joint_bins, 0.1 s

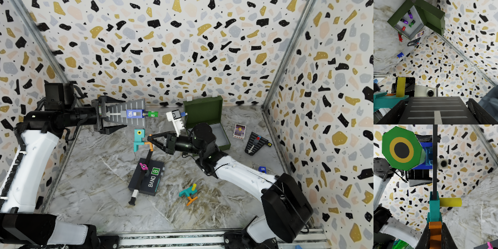R joints 39 86 55 36 -41 48, 275 57 340, 19 98 6, 71 -9 -70, 14. L joints -3 84 97 -55 51 -96, 339 160 398, 44 -80 -40, 71 3 70, 77. Camera -119 -55 884, 64 -2 -77, -3 -100 0

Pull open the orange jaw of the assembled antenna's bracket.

128 128 128 127 128 128 77 127 128 128 128 129 128 97
